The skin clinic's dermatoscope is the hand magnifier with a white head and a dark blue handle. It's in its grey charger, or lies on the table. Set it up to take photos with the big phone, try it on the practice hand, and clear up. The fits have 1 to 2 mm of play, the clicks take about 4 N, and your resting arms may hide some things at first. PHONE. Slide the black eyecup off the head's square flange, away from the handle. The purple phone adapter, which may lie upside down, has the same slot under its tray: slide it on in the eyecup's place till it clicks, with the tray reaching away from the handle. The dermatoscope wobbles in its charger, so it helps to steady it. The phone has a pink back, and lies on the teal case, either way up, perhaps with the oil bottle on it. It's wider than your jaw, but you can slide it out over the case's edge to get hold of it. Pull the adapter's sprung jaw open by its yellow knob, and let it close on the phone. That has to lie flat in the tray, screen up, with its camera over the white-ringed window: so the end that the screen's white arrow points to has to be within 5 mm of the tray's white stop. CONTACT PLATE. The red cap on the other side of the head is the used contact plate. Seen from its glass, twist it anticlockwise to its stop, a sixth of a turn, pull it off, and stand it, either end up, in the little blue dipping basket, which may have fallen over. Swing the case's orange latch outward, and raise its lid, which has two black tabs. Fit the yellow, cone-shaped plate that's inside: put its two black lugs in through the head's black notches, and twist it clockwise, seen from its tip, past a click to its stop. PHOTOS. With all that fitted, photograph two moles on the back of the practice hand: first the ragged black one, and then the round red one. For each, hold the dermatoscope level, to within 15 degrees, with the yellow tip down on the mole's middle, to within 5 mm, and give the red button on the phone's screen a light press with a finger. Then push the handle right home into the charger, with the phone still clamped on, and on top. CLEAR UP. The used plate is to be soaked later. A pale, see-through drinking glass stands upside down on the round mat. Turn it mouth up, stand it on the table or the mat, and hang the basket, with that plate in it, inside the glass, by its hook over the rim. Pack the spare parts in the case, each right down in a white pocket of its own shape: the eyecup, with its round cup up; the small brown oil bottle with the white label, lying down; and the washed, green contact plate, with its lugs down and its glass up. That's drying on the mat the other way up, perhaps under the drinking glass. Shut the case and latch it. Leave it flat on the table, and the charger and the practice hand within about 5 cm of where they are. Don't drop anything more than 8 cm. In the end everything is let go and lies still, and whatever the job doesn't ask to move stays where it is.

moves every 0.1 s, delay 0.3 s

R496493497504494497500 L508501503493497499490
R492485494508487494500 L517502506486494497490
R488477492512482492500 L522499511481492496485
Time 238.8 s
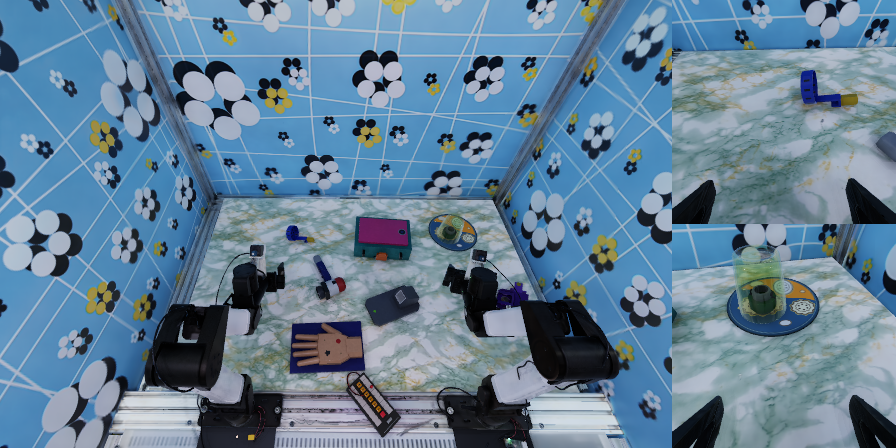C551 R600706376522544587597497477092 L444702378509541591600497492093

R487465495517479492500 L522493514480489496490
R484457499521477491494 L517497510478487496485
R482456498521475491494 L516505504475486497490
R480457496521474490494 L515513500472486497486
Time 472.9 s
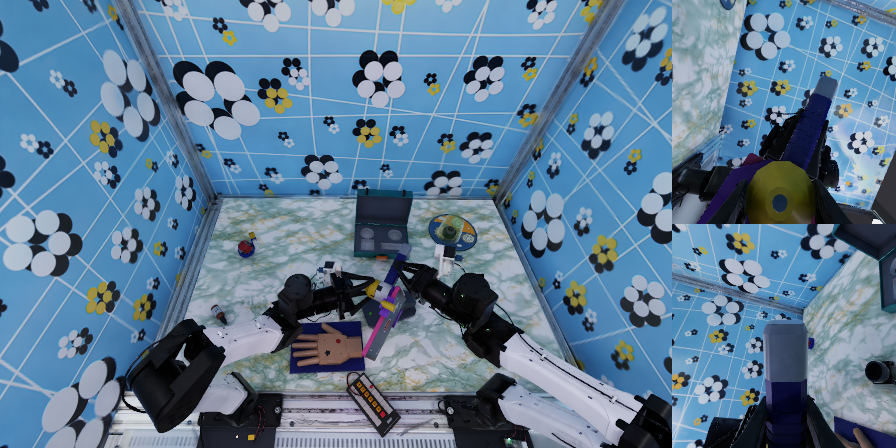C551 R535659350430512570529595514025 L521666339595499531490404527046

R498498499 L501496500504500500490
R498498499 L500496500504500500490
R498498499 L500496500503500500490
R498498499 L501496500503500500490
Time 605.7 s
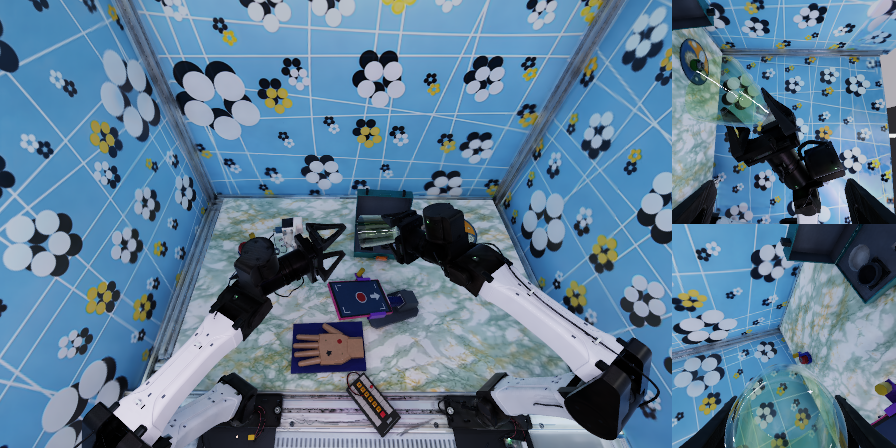C551 R528647369446545571522589461068 L502631349583499555498400502091

R483468492509501515500
R484470492509500514500
R487471494509500513500
R489473495508500511500
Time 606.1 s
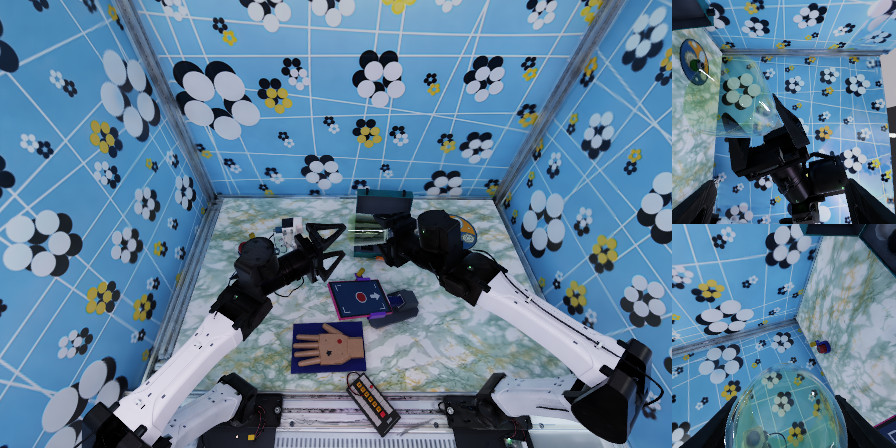C551 R522642366442536573512593464068 L502631349583499555498400502091

R490474495508500510500
R490474494508500510500
R490474494508500510500
R491476495507500510500
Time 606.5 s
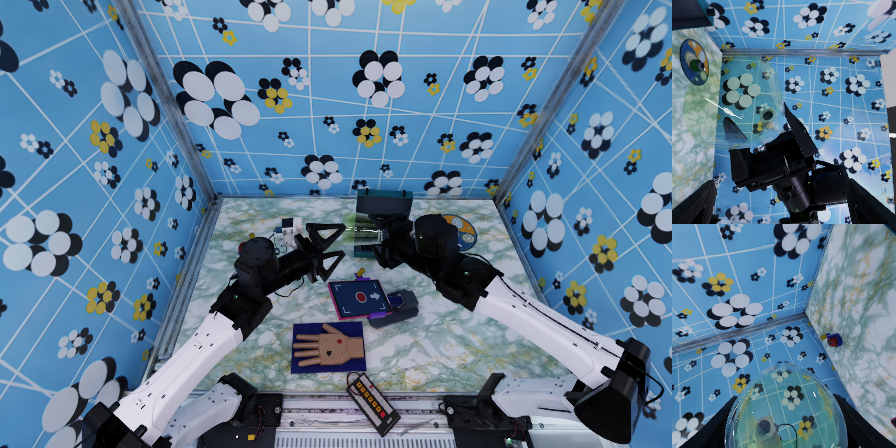C551 R518640364439531573506594466068 L502631349583499555498400502091

R494478496507500509500
R496479497507500508500
R497481498506500507500
R497480497506500506500
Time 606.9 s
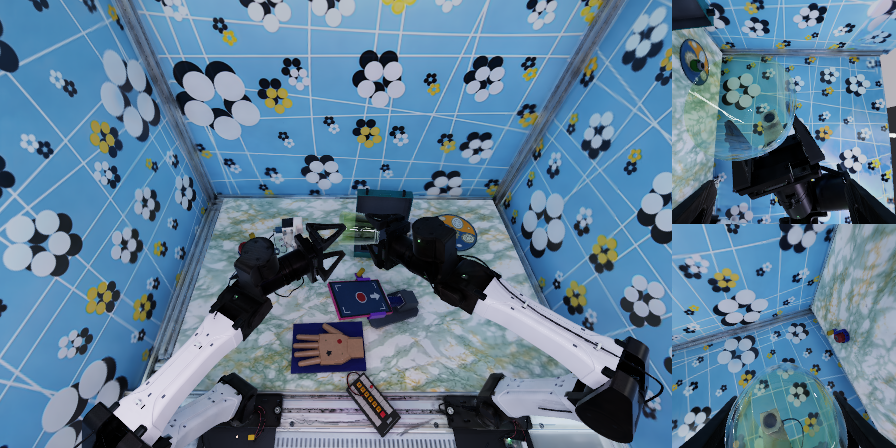C551 R516638363438527574503595467068 L502631349583499555498400502091

R497480497506500506500
R497480497506500506500
R498482498506500506500
R499486499505500505500
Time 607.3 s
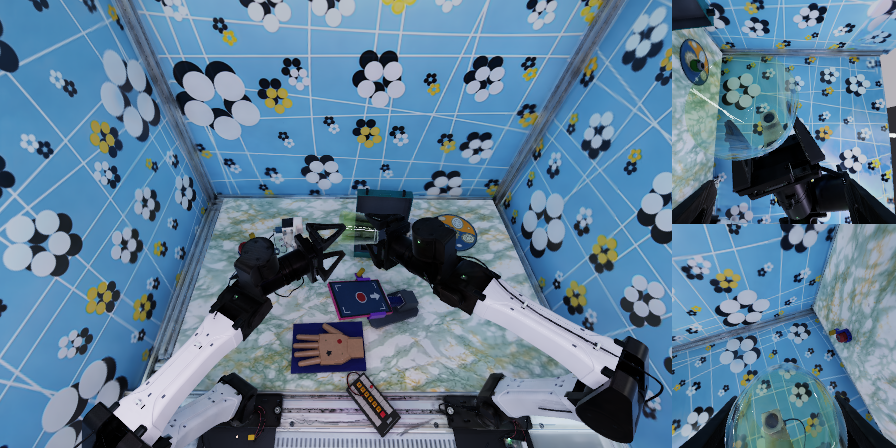C551 R516638363438526574502595468068 L502631349583499555498400502091

R499492500503500503500
R499497501
R499501501
R499502500
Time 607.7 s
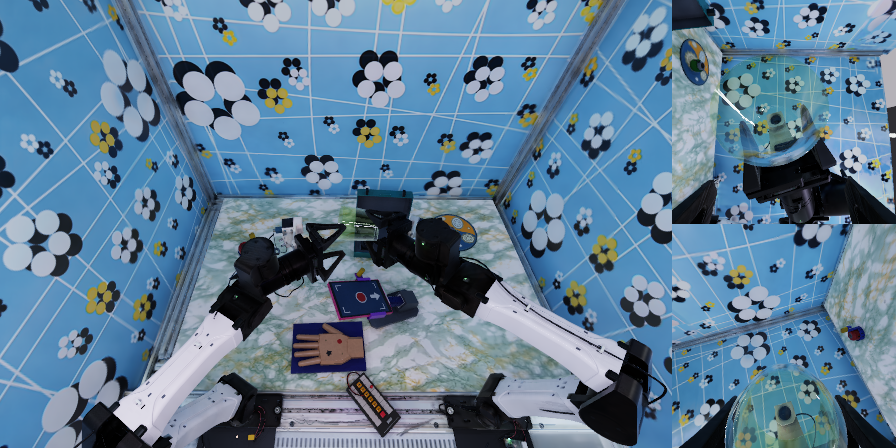C551 R515633362437520575497596472068 L502631349583499555498400502091

R499503500
R499503500
R499503500
R499503500
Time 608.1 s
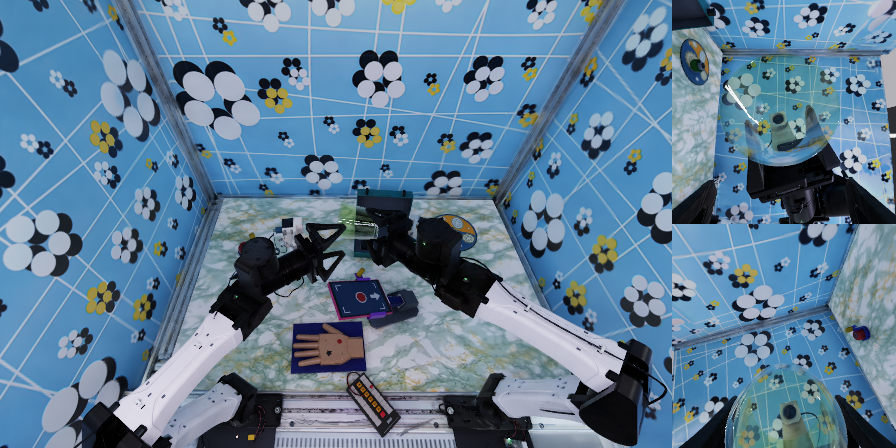C551 R515632362437518575496596474068 L502632349583500555498400502091

R499503500
R499503500
R499503500
R500503500 L504500512
R500503501 L507501522501500501500
R500503501 L509500528
R500503500 L506490522504501499500
R499502500 L505478517507501497500
R497500498 L504479517506500497500
R497500499 L504481518506500497500
R497500499 L502483515505499497500
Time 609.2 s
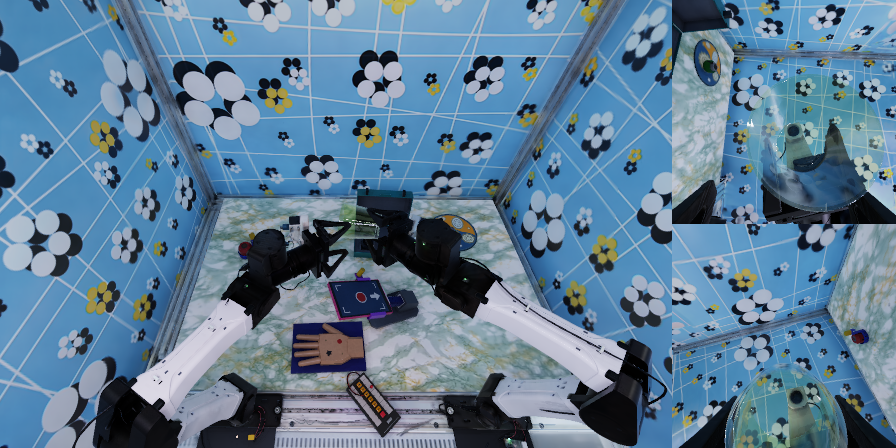C551 R516633363439519577496596473068 L505637355584505554502400506091

R498499499 L502485513504499498500
L502486513503499498500
R500498500 L502486515503499498500
R500498500 L502486515504499498500
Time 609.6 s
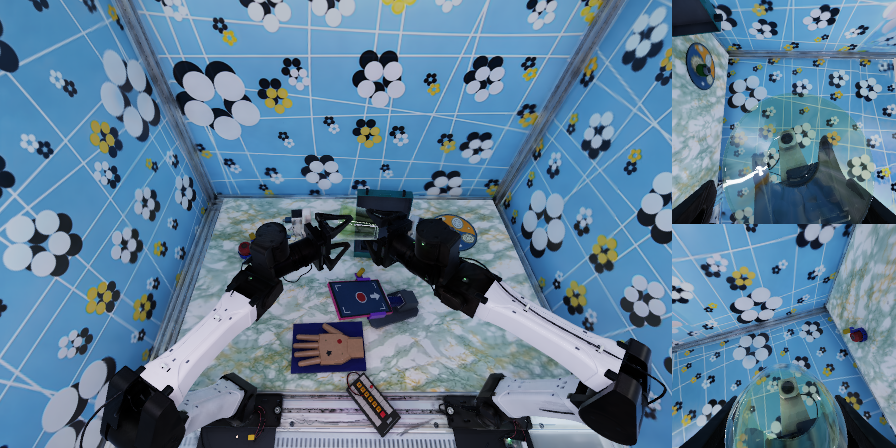C551 R516633362438519576497596473068 L506635358584503554501400504091

R501497501 L502486514504499498500
R501497501 L502486512504499498500
R501497501 L501486509504499498500
R501497501 L500486507504499498500
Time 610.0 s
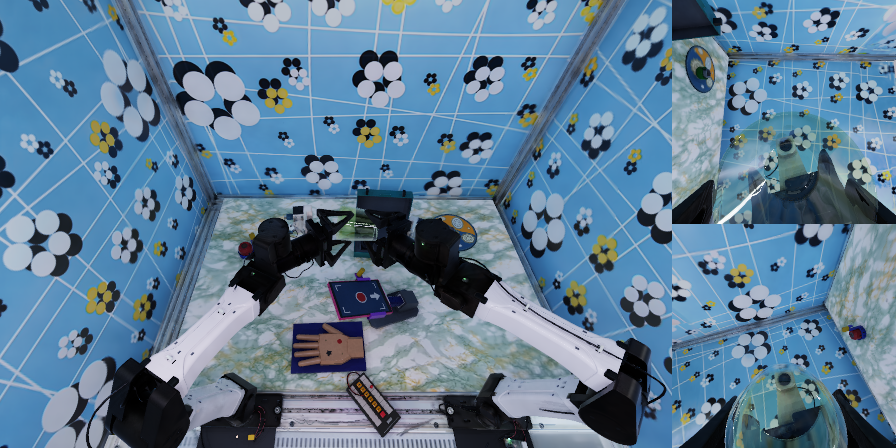C551 R515634362437520575497596472068 L506635361584503554501400504091

R501497501 L500486506504499498500
R500497500 L500486506504499498500
R500497500 L500486506504500498500
R500497500 L500487505503500498500
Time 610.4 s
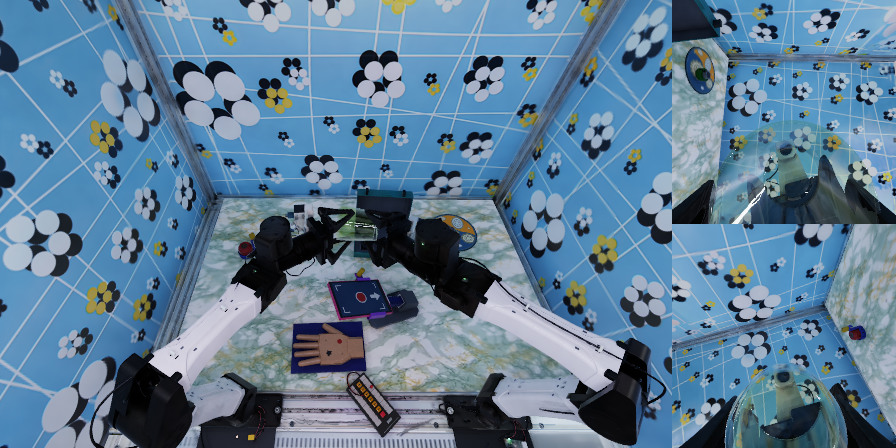C551 R515634362437520575497596472068 L507635362584503554501400504091

R501497501 L500489503503500498494
R501498501 L500492500502500498494
R501498501 L500497499501500499488
L501498499501500499488
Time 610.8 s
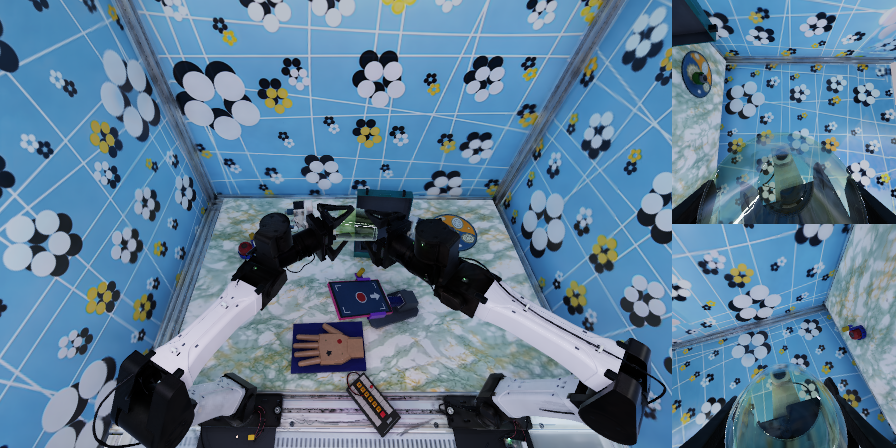C551 R515634362437520575497596472068 L507633364584501555500400502090

L501498499500500499488
R501502500 L501499499500500499488
R501502500 L500499499500500499494
R501502500 L500499499500500499494
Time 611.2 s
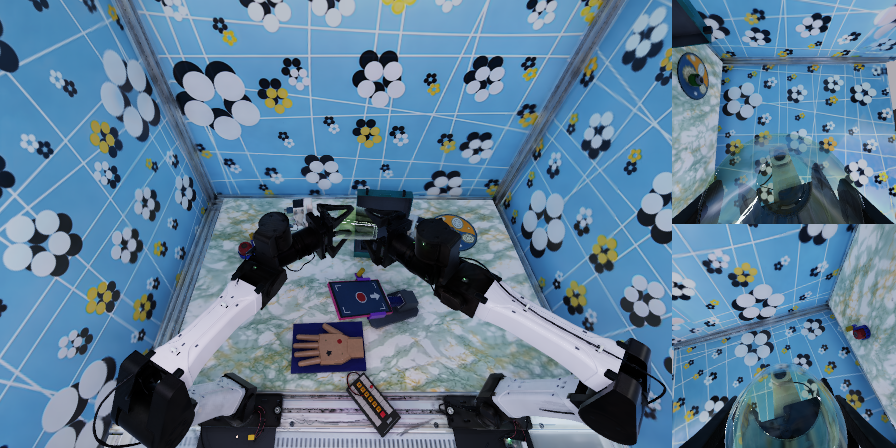C551 R515632362437518575496596474068 L506632364583500555500400501081

R501503500 L500499499500500500494
R501503500 L500500499500500500504
R501503500
R501503500
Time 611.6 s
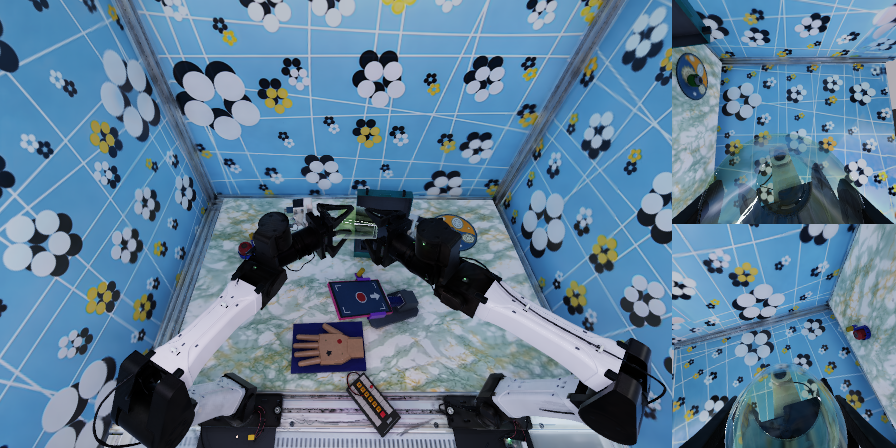C551 R515632362437518575496597474068 L506632364583500555499400501080

R501503500
R501503500
R501503500
R501503500
R501503500
R501503500
R501503500
R501503500
R501503500
R501503500499500499523
R500503500499500499523
R500501500500500500515
R499496500
R499495501
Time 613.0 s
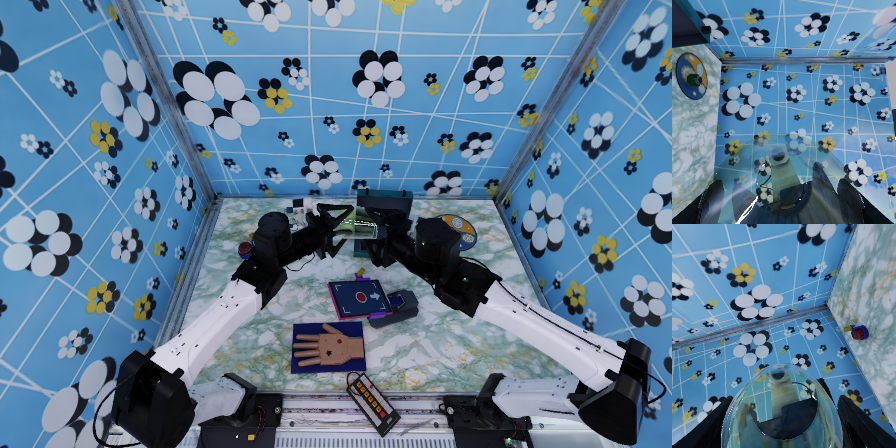C551 R515633362437520575497596473082 L507632364583500555499400501080

R499495501
R500495501
R499495501
R507494491
R515494481
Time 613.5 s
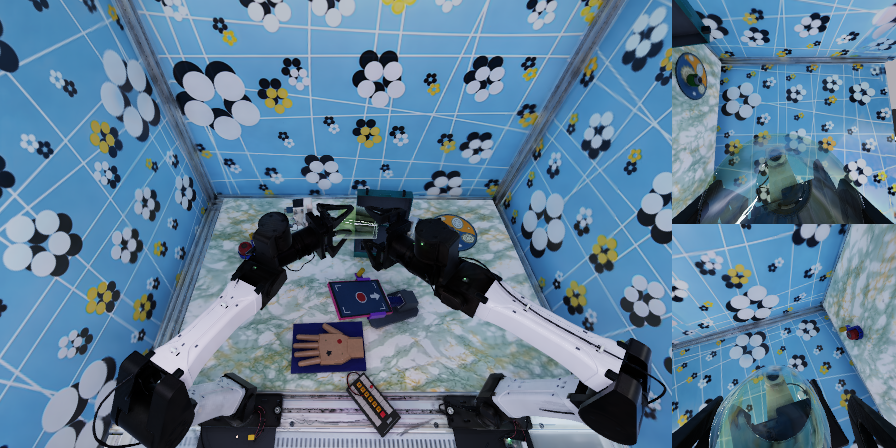C551 R515634362437521575498596471090 L506632364583500555499400501080

R523493473
R525494469
R516502477498500497500 L489512502500500507500
R506513488496499495500 L479523503501499515500
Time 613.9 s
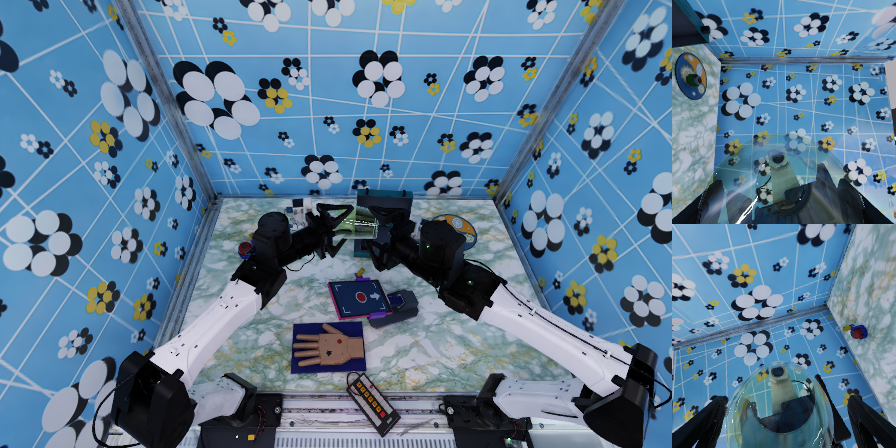C551 R517632361437519575496596473090 L506632364583500555499400501081

R499520497495499494500 L479524503501499515500
R506531506495498488500 L479530502500500517500
R515538514495496483500 L480534500499502519500
R520543518496495480500 L479535500498502519500
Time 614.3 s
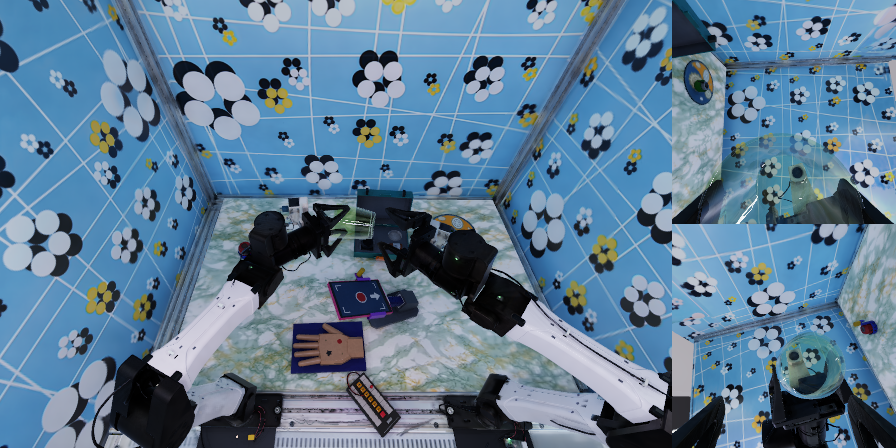C551 R524625353437513576492597477090 L503633365582503557505400498081

R522545518496493479494 L477536499498501520500
R518548515496491477494 L477534498499502521500
R515547514495490478500 L478530498499502520500
R516547514495489478495 L477530498500502520500
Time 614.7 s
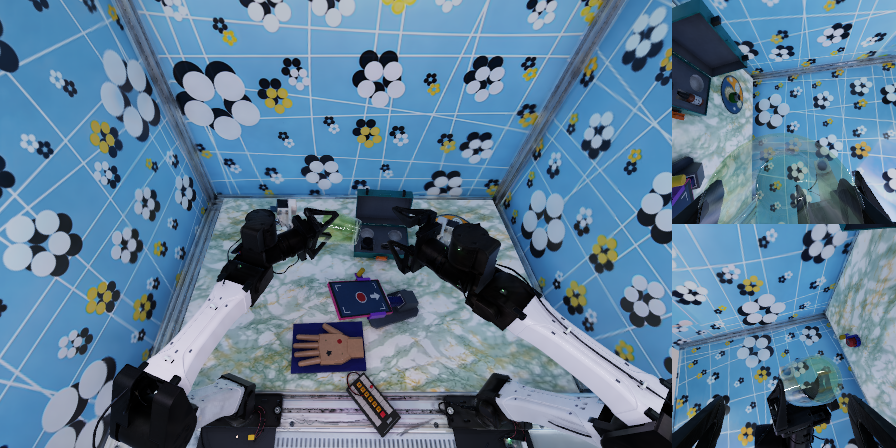C551 R530630358440520577501597476089 L495641367579515559521402497081

R518547514495489478495 L477528498500503520500
R518543513496489479500 L477524499501503519500
R518541513496489479500 L476524499501502519500
R519540514496489479500 L476525500500502520500
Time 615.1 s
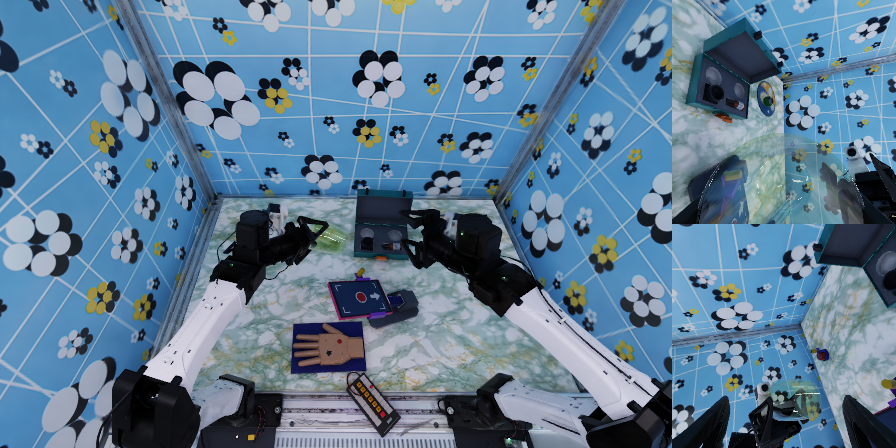C551 R538640365442532575520595475081 L487651367574530560539408498081

R519535514497489481500 L477525501500501519500
R520532515498489481494 L474527502500500520500
R521530515498489481494 L473529504499500520500
R519528514498490482495 L473530504498500520500
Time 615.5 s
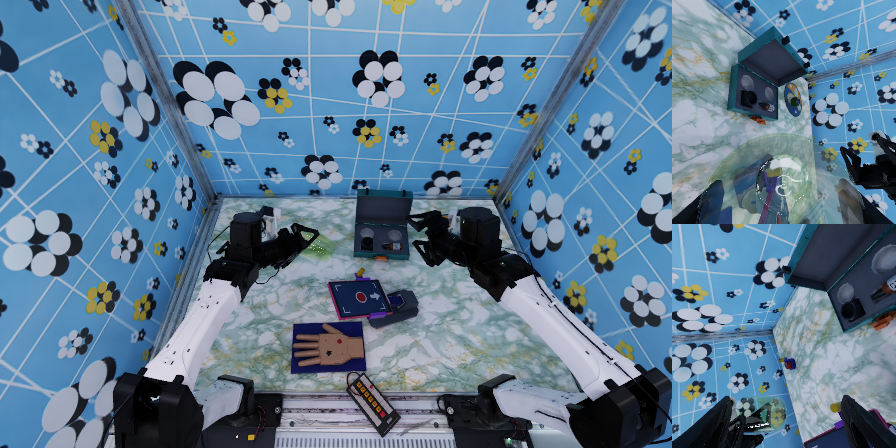C551 R546651372445545571539588474080 L480657367568541561555417495081

R521530514498490482494 L472533504498500520500
R522532514497490481495 L471534503498500521500
R522531514497490482500 L472533502498499520500
R523531516497490482500 L472537501496499520500
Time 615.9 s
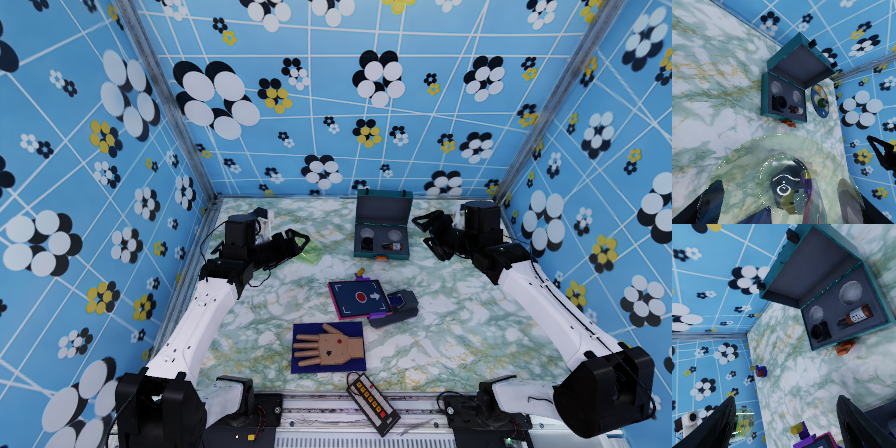C551 R555660378450554568555580476072 L472663368559550563569428493081

R523532515497490482500 L471542500495499521500
R522530515497491483500 L471543499494499520500
R523532515496491482500 L470544498494498520500
R525532516496492482500 L469543499495498521500
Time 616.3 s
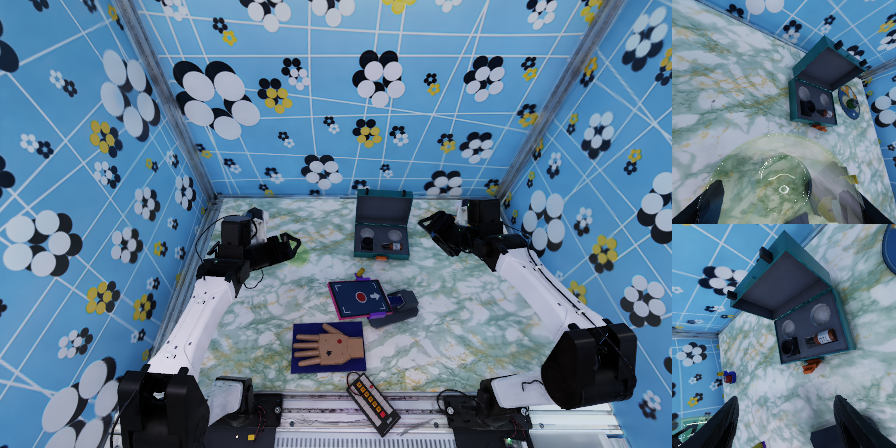C551 R562667384456562565568570479069 L466667370550556566579440491081

R526531516496493482500 L470540499495498520500
R528533515496493482500 L469539501497499520500
R528534516496493481500 L469537503498499520500
R527533515496493482500 L470534504499499519500
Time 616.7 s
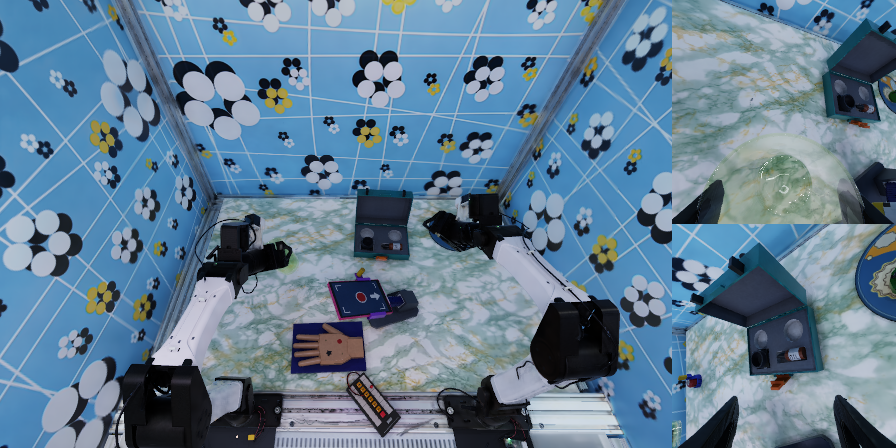C551 R570676392464570562581556484069 L457677371536566566590458493081

R528533516496493482500 L470534504499498520500
R529533517496493481500 L468533505499498521500
R528531517497494482500 L469532504499498520500
R528532518497494482500 L474532504499498516500
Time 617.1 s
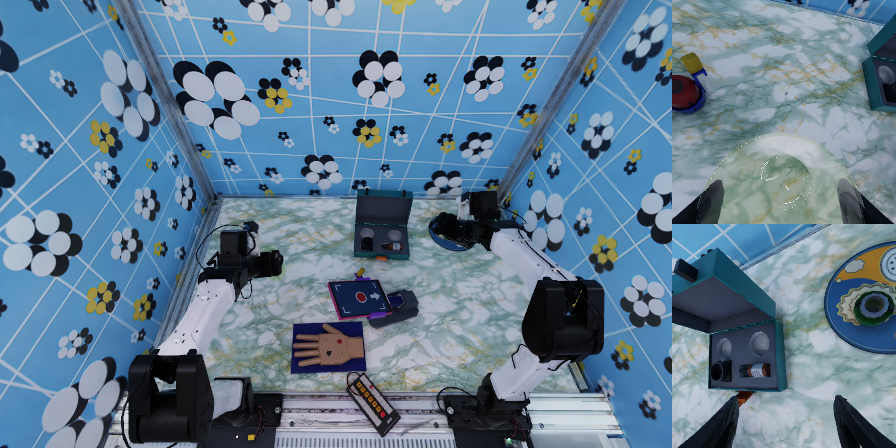C551 R579684398474576560590541488069 L449686371523571567597475494081

R528531518497494482500 L480531503499499512500
R527528519498495483500 L485530502499499509500
R520521514498496488500 L489523502499499506500
R517518511498496490500 L492517502498499504500
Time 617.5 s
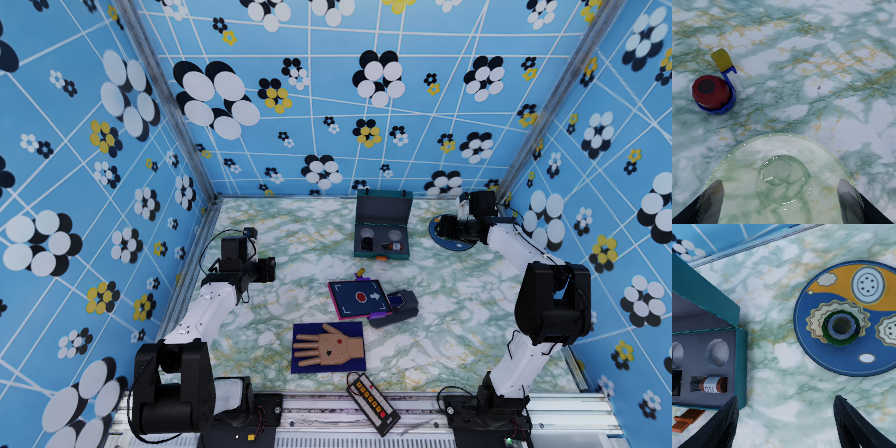C551 R586692403483580558596527491069 L442693372512573568599490494081

R515516510498496491500 L494514501498498503500
R515516510498497492500 L494514500498498502500
R513518507497498493500 L495516498497498502500
R511517505497498494500 L496517497496499501500
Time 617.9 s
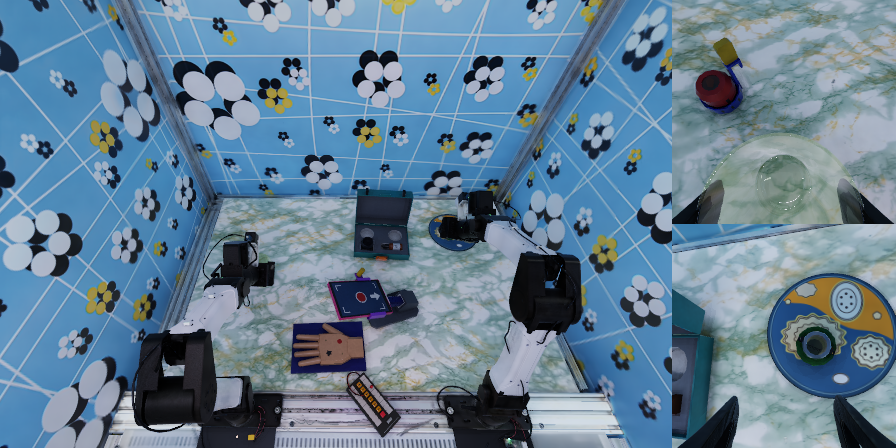C551 R593698409493582557599512496069 L440699373507572569600496493081

R509515504497498495500 L496516497495499501500
R509513504497498496500 L496516497495499501500
R509513504497499496500 L497515496496499501500
R509514504497499496500 L497515496496499500500
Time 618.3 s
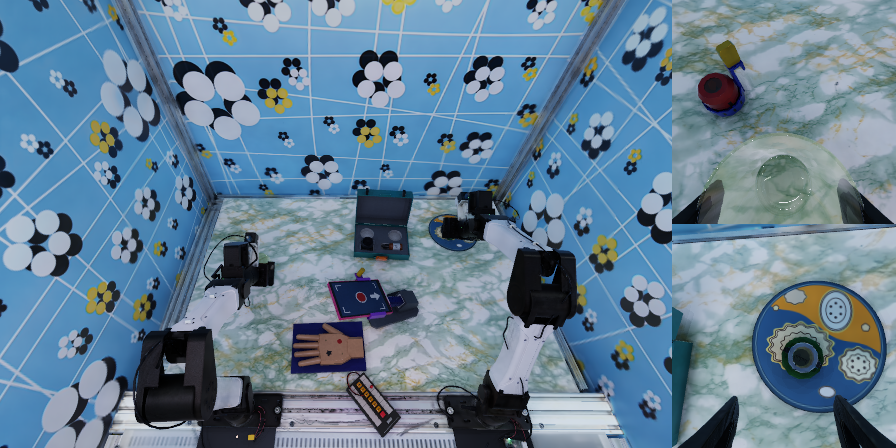C551 R596701411497582557600505499069 L439699373506571570600497494081

R507514502496499497500 L497515496496498500500
R505513501496499498500 L497514496495498500500
R504511500496500499500 L496514496495498500500
R503510498496500500500 L496514496495499500500
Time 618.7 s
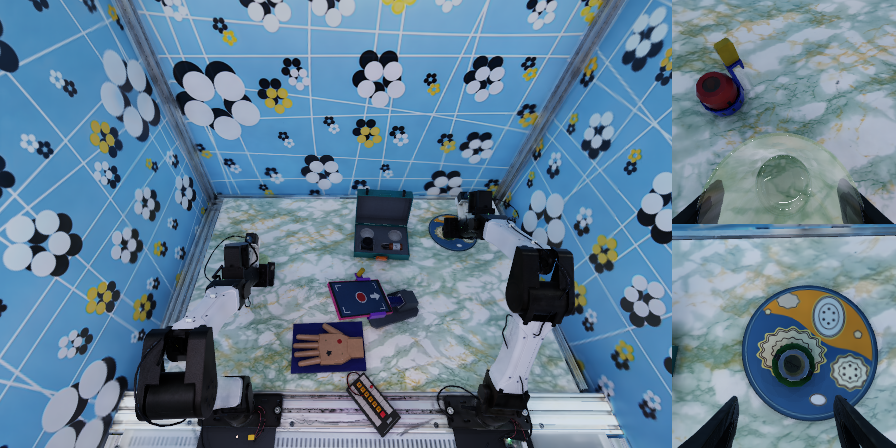C551 R598702413500582558600500500069 L439700373506571570600498493081

R502510498496500501500 L497513496495499500500
R502511497496500501500 L497513496495499500514
R502511497496500501500 L498511496496499500512
R501511496496500501500 L498507497497499500509
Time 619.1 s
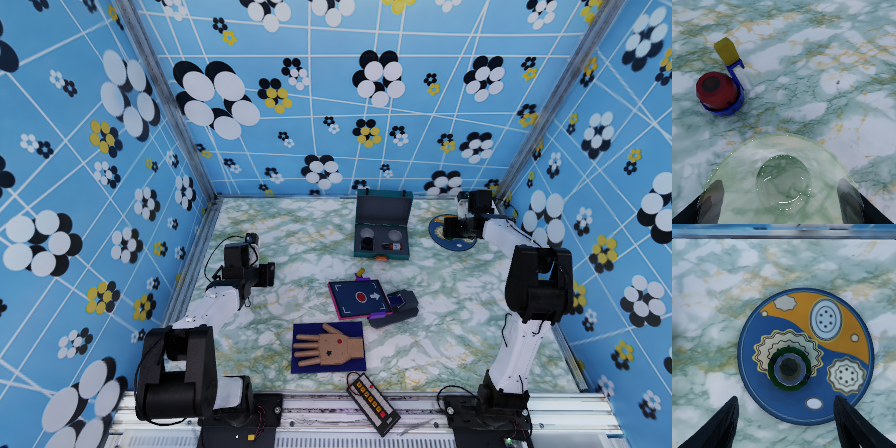C551 R599703414501581558600499501069 L439701374506571570600498494081

R500508496497500501500 L498505497
R499504497 L499505497
R499502497 L500504497
R499501498 L500503497
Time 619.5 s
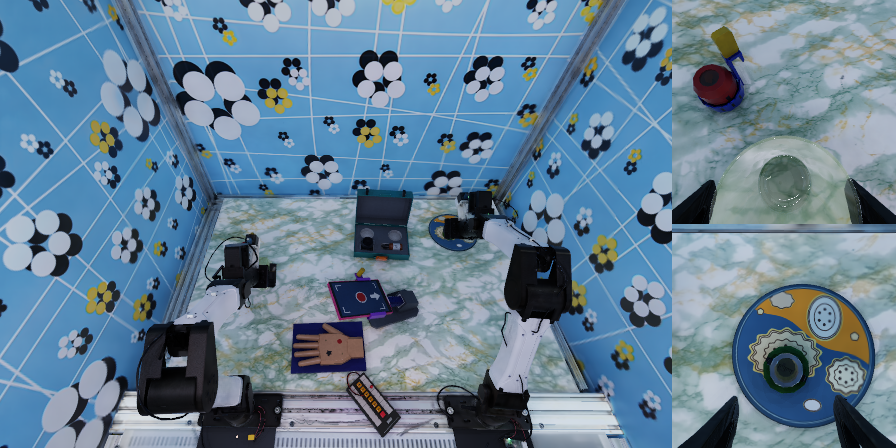C551 R600705414501582557600499500069 L438703373506573568600497494091

L500503497
L500503497
L500502498
L501502498
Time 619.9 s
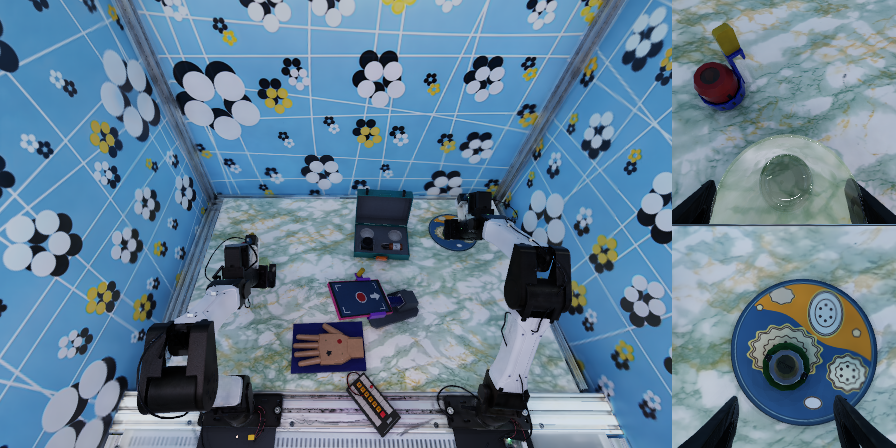C551 R600705413501583556600499500069 L438703373505573568600498495091

L501502498
L500501499
R500510508 L500491494
R501518514 L500482490
R501523519 L500475488
R501518517 L500473492
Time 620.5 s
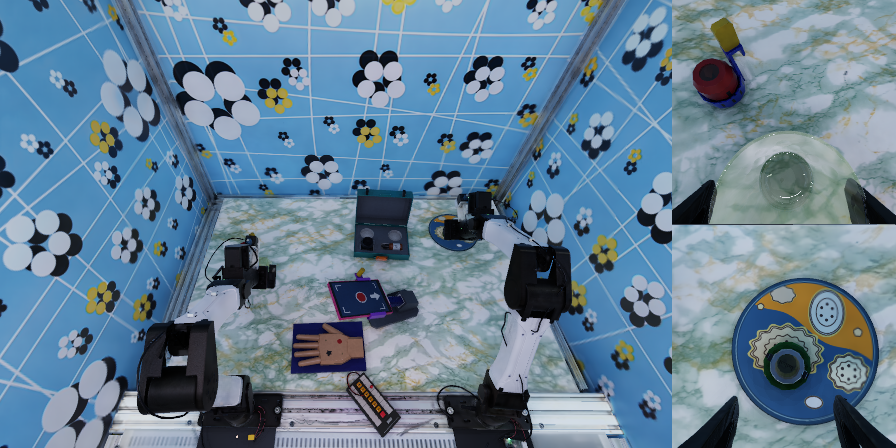C551 R600706413500583555600499500069 L438704372505574567600498495091

R500508515 L499473495
R500500514504500500500 L499475497
R500497514504500500500 L499473499503500500500
R500500512504500500500 L500472501505500500500
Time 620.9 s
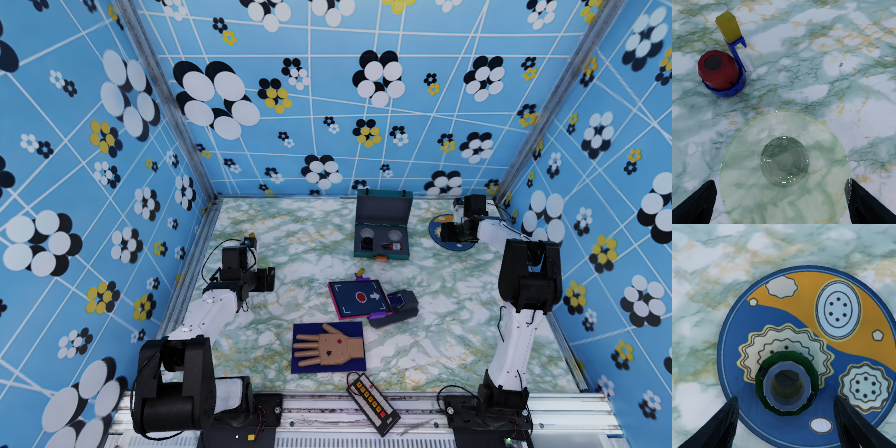C551 R600714415500585552600499500069 L438701368505575566600497495091

R500502510 L500473501505500500500
R500503508 L499475501504500500500
R500503508 L499474502504500500500
R500502509 L499474503505500500500
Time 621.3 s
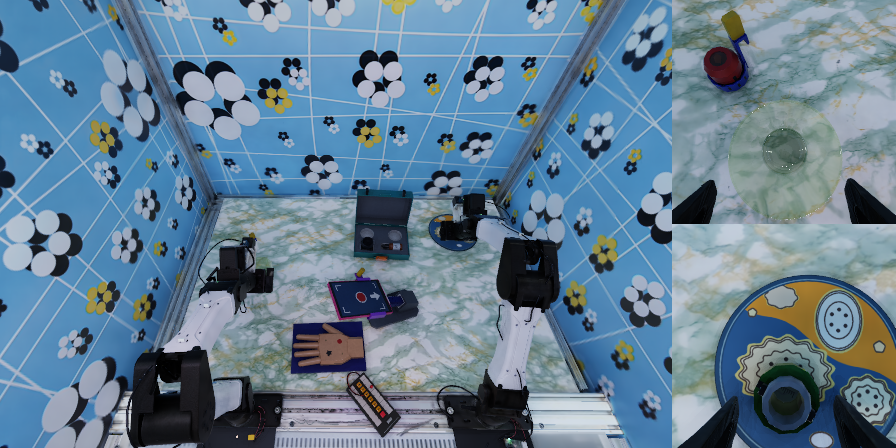C551 R600714418500585553600500501069 L438698366505576564600497495091

R500500509 L500476504505501500500
R500499508 L500479504505501500500
R500497507 L500480506505501500500
R500497507 L500481507505501500500
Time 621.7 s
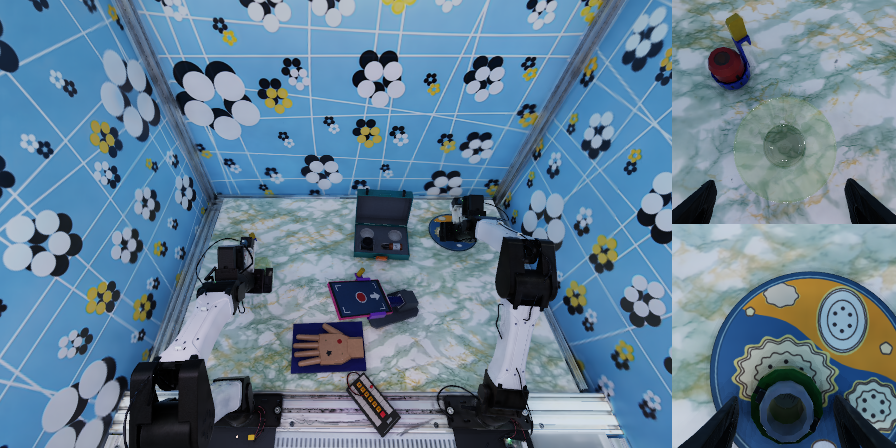C551 R600716419500585553600500501069 L438696364505577564600497495091

R500497507 L500480508506501500500
R500497507 L500480508506501500500
R500498505 L500482507506501501500
R500499503501500500494 L500489504504501501500
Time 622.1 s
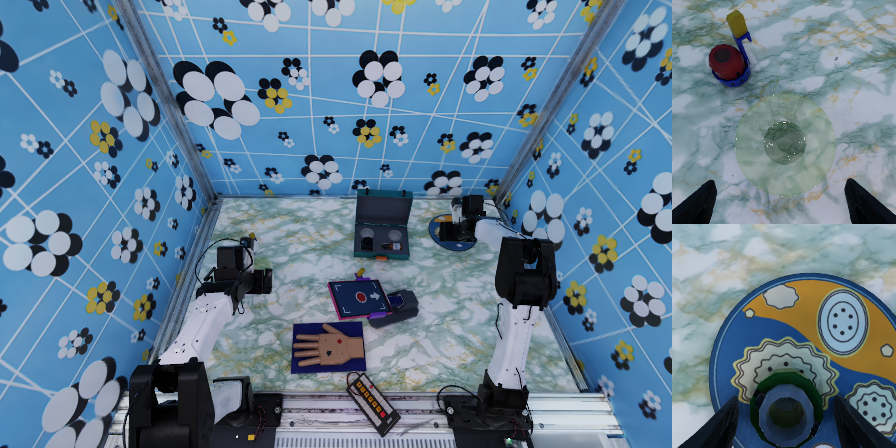C551 R600716419500585553600500501069 L438695363505577563600497496091

R500500502500500500494 L501496502
R499500501500500500488
R499501499500500500488
R499501498499500500488
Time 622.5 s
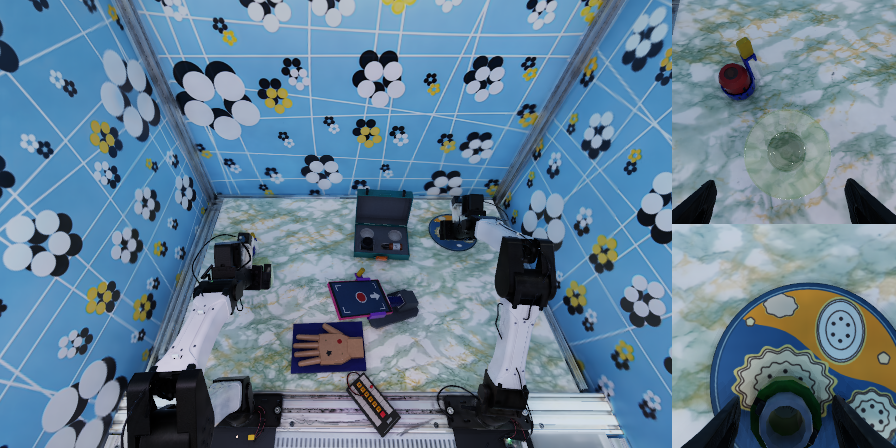C551 R600716421500583555600499501065 L438691365504574567600498495091

R499501498499500500488
R499501498499500500488
R499501498499500500488
R499501498499500500494
